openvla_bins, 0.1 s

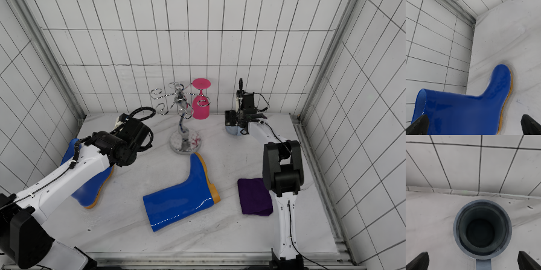R 158 -85 1067, -8 -16 98, 99 -8 6, 86. L -322 38 789, -60 -10 79, 74 32 60, 92. Camera 886, 0 -65 -76

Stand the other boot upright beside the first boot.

124 137 121 122 129 127 238 122 128 117 135 132 123 255
